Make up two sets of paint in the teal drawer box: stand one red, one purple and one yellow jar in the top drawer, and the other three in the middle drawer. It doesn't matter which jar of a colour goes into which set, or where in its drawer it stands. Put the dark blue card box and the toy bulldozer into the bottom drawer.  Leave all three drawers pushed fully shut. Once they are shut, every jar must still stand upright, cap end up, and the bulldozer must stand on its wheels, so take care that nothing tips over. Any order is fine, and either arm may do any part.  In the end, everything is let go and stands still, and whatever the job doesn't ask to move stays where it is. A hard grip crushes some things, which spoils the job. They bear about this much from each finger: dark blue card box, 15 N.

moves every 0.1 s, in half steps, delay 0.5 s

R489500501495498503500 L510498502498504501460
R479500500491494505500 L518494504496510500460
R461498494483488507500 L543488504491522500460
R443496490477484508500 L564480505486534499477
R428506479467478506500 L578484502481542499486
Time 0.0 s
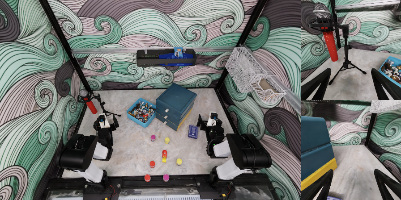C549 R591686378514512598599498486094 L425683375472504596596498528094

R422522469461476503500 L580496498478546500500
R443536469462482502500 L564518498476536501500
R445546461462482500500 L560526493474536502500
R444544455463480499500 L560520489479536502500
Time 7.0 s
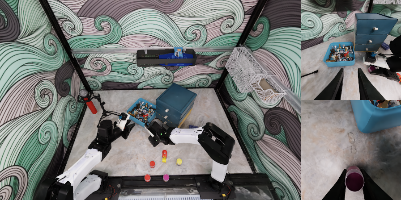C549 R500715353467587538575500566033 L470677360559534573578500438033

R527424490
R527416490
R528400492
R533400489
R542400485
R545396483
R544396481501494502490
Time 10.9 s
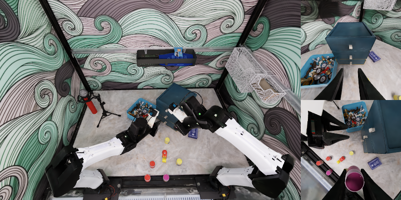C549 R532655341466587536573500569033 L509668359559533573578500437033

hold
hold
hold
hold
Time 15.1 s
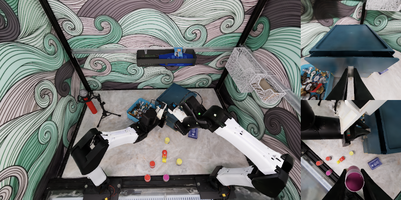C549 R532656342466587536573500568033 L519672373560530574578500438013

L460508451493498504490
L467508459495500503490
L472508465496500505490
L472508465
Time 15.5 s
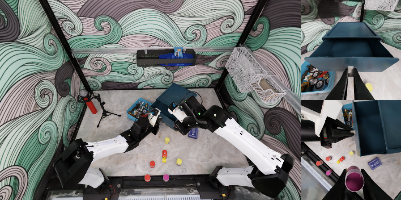C549 R532656342466587536573500568033 L510671362560531574578500437013

L474508468496498505490
L479508473495498503490
L481508476
L482508475
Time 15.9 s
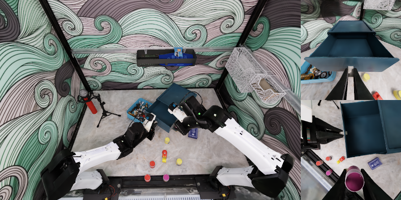C549 R532656342466587536573500568033 L505671355560531574578500437013

L482508475
L482510475
L485508481
L490508485
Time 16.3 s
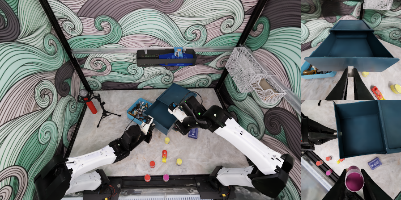C549 R532656342466587536573500568033 L502671352560531574578500437013

L492508489
L493508490
L493508490
L493508490
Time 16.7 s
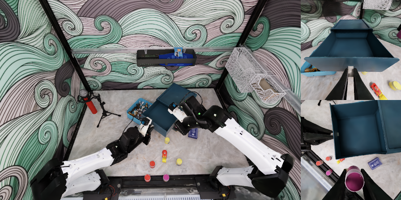C549 R532656342466587536573500568033 L500671349560531574578500437013

L495508491
L497508495
L499508498
L499508498
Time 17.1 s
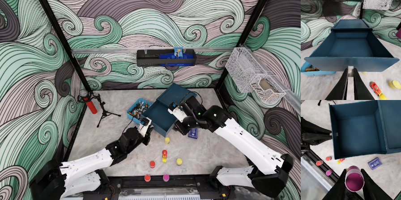C549 R532656342466587536573500568033 L499671349559531574578500437013

L499508498
L499508498
L497508499
L497508499
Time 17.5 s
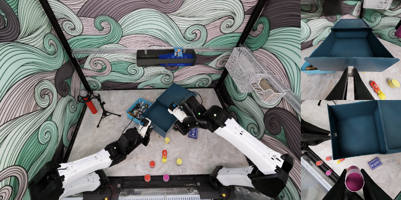C549 R532656342466587536573500568033 L499671348559532574578500438013

L499508498
L497508499
L497508499
L497508499
L498506501
L498506501
L498506501
L498506501
L498506501
L500506500
L500506500
L500506500
R491498509 L498506501498500501521
R482498518 L500506500498500501521
R462498540 L500504500499500503517
R445488558 L507470505509502495500
R441478563507500505490 L512450510515502490500
R439482564510500506490 L509450504517502489500
R439486564508500507490 L504450498515502490500
R433490567508500507490 L496456493513502491500
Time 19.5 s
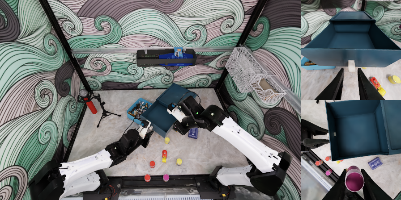C549 R531658343468589534573500568033 L497677347557539572579499439032

R448488552507500505490 L498470492511502494500
R448490552507500505490 L492490489506502499500
R445490554507500505490 L485508485
R435492566507500505490 L476516481
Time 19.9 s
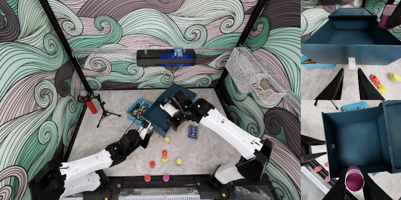C549 R523659352469589533573500568033 L497677346557539572579499439032

R448494552507500505490 L481512485
R452500550505500504490 L479526500
R450500551506500503490 L475542513
R455500544507500505490 L456544532
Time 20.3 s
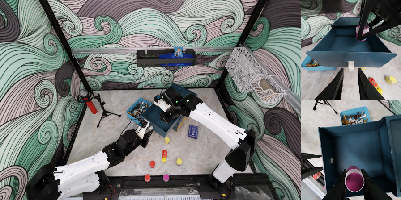C549 R515662360469589533573500568033 L497673345559534573578498438032

R469510527505500504490 L450526542
R486506512 L463500537508506498500
R489498506 L477488526510510497500
R493500504 L484492517508512498500
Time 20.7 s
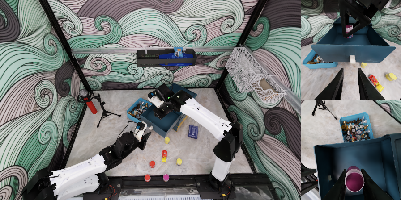C549 R507664369468589534573500568033 L494675344559534573579498438032

R494500501 L479496516506510499500
R496498500 L481498512507510501500
R496500500 L487500509505510502500
R496500500 L492498506505508502500
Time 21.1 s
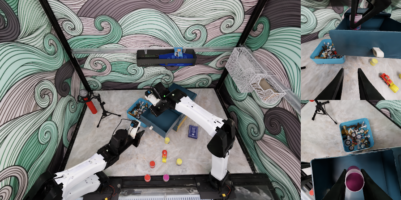C549 R503666373467588535573500568033 L484681350555536575581498442032

R496500500 L496498505505506502500
L496496505505506502500
L492496506504504500500
L487496509504504500500
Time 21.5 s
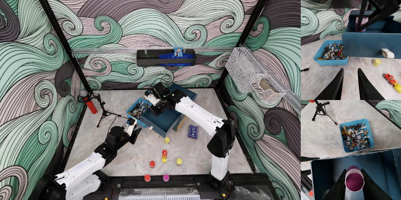C549 R502666373467587536573500568033 L480680354556535575580498440032

L489496508504504500500
L494496505505504502500
L501496502505504502500
L504494503505504502500
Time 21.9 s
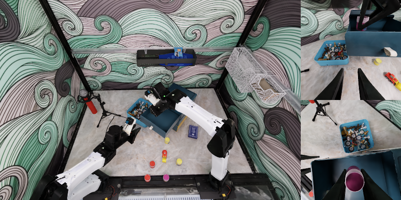C549 R502666374466587536573500568033 L478680354558535574579498439032

L504496503505504502500
L504496503505502502500
L502494504505502502500
L501492502
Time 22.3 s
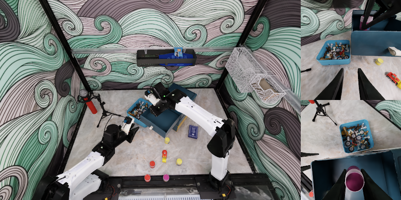C549 R502666374466587536573500568033 L476680355558535574579498439032

L501494502
L501496502
hold
hold
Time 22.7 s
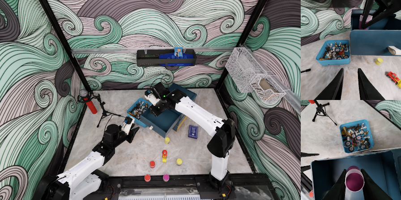C549 R502666374466587536573500568033 L477681355558535573579498438032

hold
hold
hold
R497508499
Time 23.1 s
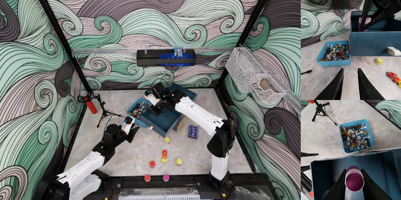C549 R502666374466587536573500568033 L477680356558534574578500438032

R496518500
R491538500
R488552502
R488546502
R486534503
R488514504
R490504503
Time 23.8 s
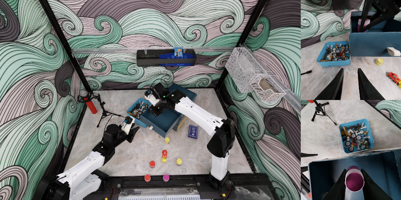C549 R502668374467587536573500568033 L477680356559534574578500438032

R494498501
R496500497
R496500497
R498500496
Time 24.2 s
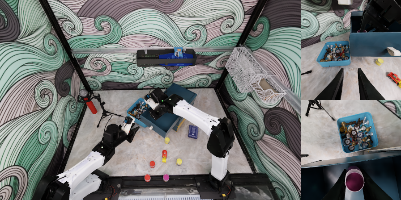C549 R502676374468588535573500568033 L477680356559534574578500438032

R498500496
hold
R499498498500498500520
R501498497500498500520
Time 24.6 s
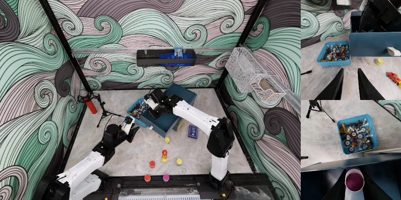C549 R501676375467587536574500568033 L477680356559534574578500438032

R501498497500498500518
hold
hold
hold
R499484498
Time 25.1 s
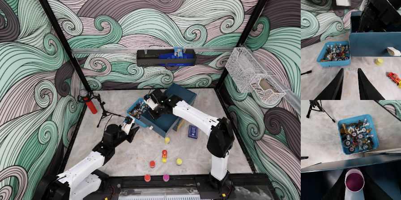C549 R501676374467587536573500568042 L477680356559534574578500438032

R501472497
R502440490
R501408484
R505394454499496498500
R513402421495496496500
R522432400491496491500
R525444394491498491500
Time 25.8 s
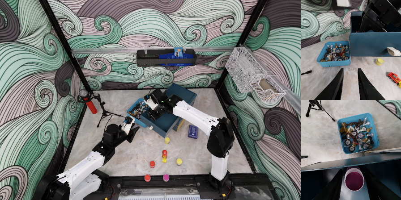C549 R501675374467588536573500568051 L477680356559534574578500438032

R526444403495500494500
R523456436
R517470437498504496500
R510482434498504496500
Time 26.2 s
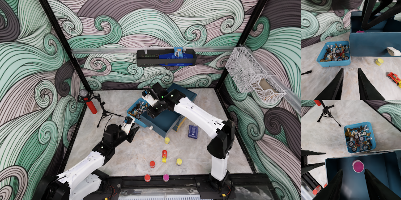C549 R499662368465587535571500571051 L477680356559534574578500438032

R506488418498502496500
R508490435
R508504442498504496500
R505520445498506496500
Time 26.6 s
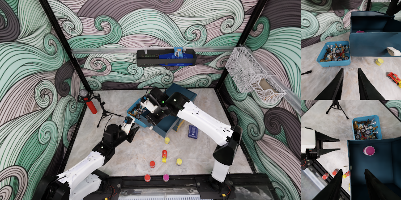C549 R500656353467589530568500574051 L477680356559534574578500438032

R502534436498504496500
R497518452
R498520462502504504506
R501526468503504505506
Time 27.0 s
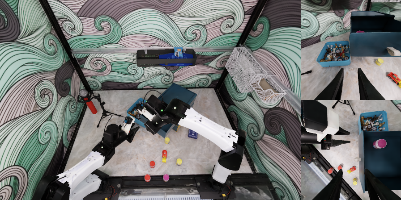C549 R498656341467590528565500576051 L477680356559534574578500438032

R508546460
R502528470502504504500
R499530476503504505500
R499534480504504507500
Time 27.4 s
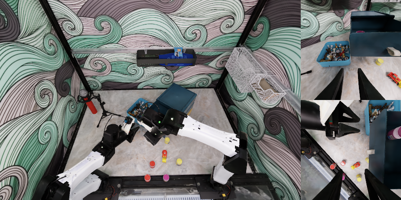C549 R498663331472593524564499577052 L477680356559534574578500438032

R509556470502502504500
R504536478
R499532480504502507500
R497536481505502509500
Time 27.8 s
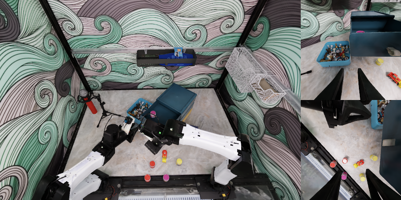C549 R500672324473594523563499578056 L477680356559534574578500438032

R504552473503500505500
R501538481
R497528486503502505500
R494522489504504507500
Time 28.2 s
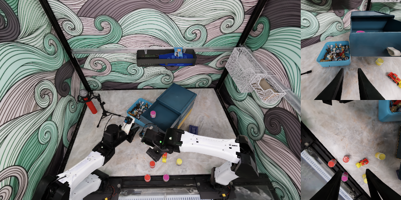C549 R502682318475595521562499579056 L477680356559534574578500438032

R498524488503502505500
R501522488503502505500
R499514494503504505500
R497508495503504505500
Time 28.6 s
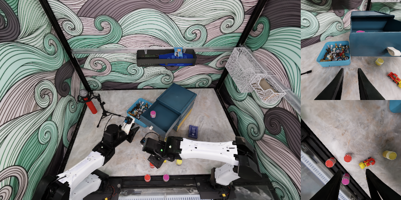C549 R503691313476595520560499580056 L477680356559534574578500438032

R496500500503504505500
R498500501503504505500
R501504502
R504508498
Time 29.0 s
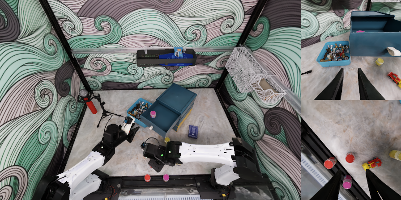C549 R504697310476595519559499581056 L477680356559534574578500438032

R503506496
R502502499503502501500
R499496503
R498494505
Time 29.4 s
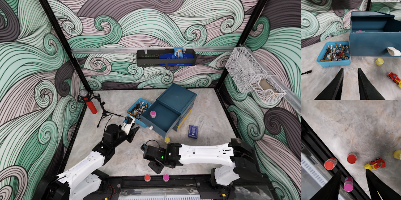C549 R503699309474595519559500581056 L477680356559534574578500438032

R500494504
R500494504
R501494506
R500494504
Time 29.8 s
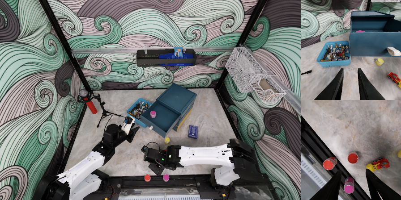C549 R504701308474595519559500581056 L477680356559534574578500438032

R500494504
R499494503
R499494503
R498496501
R500496500
R498496501
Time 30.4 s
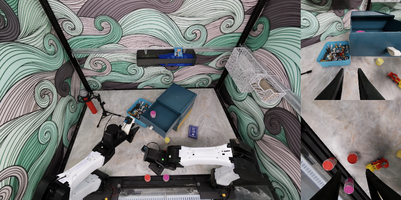C549 R504701308474595520560499580056 L477680356559534574578500438032

R500496500
R498496501
R498496501
R498496501
R498496501
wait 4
R497510499
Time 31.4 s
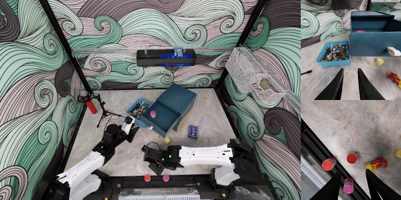C549 R504701309475595520560499580056 L477680356559534574578500438032

R494520501
R487544505
R482568509
R483586511
R489594510
R492574511
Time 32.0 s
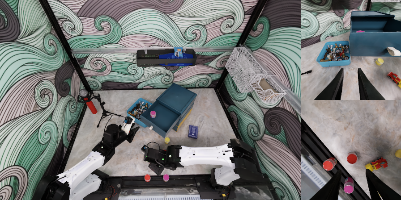C549 R504701309474594520560499580056 L477680356559534574578500438032

R491556509
R497540506
R504534503
R510532502
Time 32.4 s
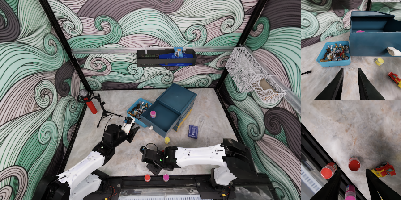C549 R500707309473594521560500580056 L477680356559534574578500438032

R513534500499496494500
R516534501498498492500
R518534500498498492500
R515528499498498492500
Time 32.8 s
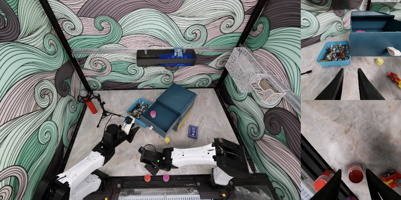C549 R498711311472594521560500580056 L477680356559534574578500438032

R508516498
R501506497498498501460
R499502498498500501460
R501502497498500501462
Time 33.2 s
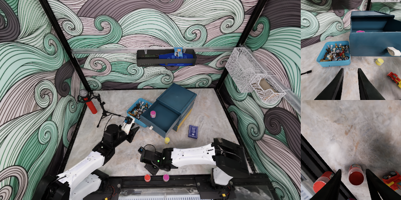C549 R498712311472593521560500580056 L477680356559534574578500438032

R502500499500500500468
R502500499500500500468
R504500498499500498468
R504486498
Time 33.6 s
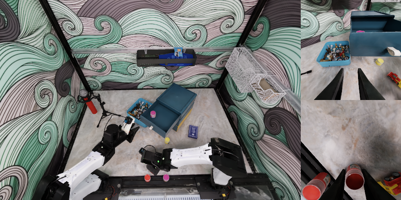C549 R499715311474594521559499580036 L477680356559534574578500438032

R502474499
R505436509
R504398520
R499356537502502504490
R497334547504502507490
R507336548
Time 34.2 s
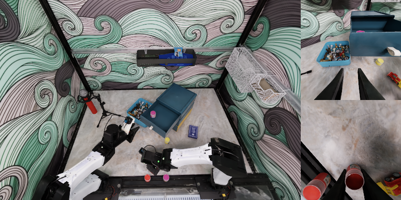C549 R499715311473594521559499580033 L477680356559534574578500438032

R518348547
R523356544499498494490
R526356545499496494490
R528364549498496492490
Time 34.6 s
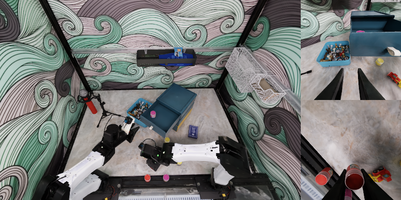C549 R499703315474594520561500579033 L477680356559534574578500438032

R529376555496496488490
R538404564495496487490
R546422571493496486490
R552460570493496488490
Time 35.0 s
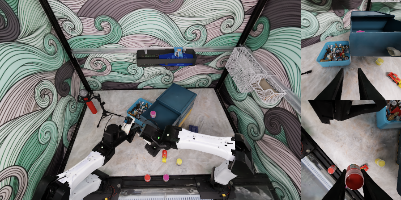C549 R497678325470593523562501578033 L477680356559534574578500438032

R549484567494494489490
R542502559495494491490
R532512560497492495490
R523518565500492500490
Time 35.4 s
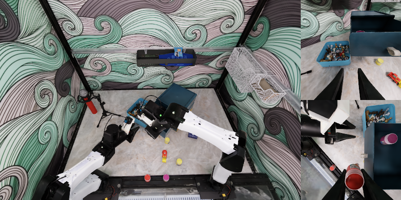C549 R499658338470592524564501577033 L477680356559534574578500438032

R520524564501494502490
R508518550502494504490
R502526542501494502490
R498528535501494502490
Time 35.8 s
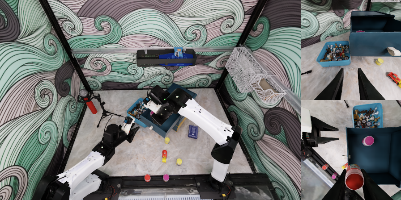C549 R507656352475594523565499576033 L477680356559534574578500438032

R500528534501494502490
R501524531
R499518528
R496512522
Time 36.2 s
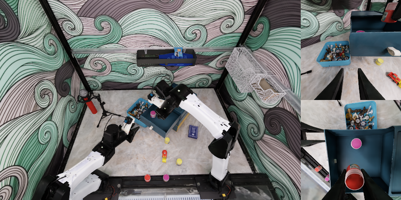C549 R512660361476595522565499576033 L477680356559534574578500438032

R494506514
R494510510
R495512507
R497516506
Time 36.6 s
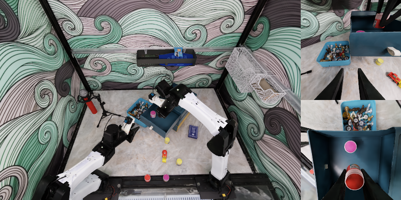C549 R513664366477595521564499577033 L477680356559534574578500438032

R496514509
R495508507
R494500505
R493494504
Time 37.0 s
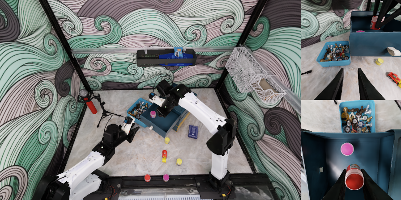C549 R513666368476595521563498577033 L477680356559534574578500438032

R495492503
R496492500
R496492500
R498494501
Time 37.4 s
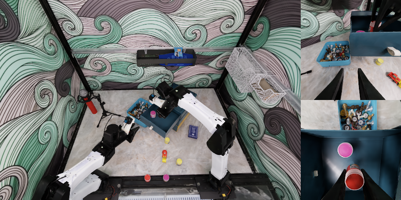C549 R514670369477595521563499577033 L477680356559534574578500438032

R498494501
R498494501
R498494501
R498494501
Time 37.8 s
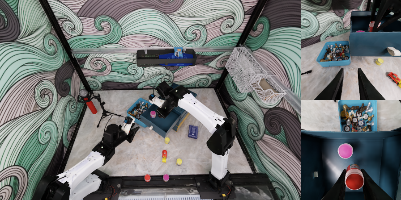C549 R513670369476595521563499578033 L477680356559534574578500438032

R498494501
R498494501
R498494501
R498494501
R500496500
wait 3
R501506502
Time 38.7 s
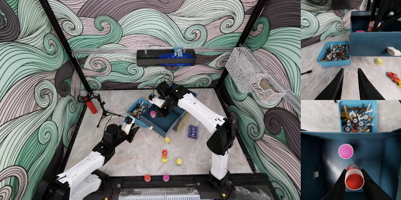C549 R513669370475595521563499578033 L477680356559534574578500438032

R500512504
R499526507
R497540508
R501544506
R502538504
R502526504
R503518501
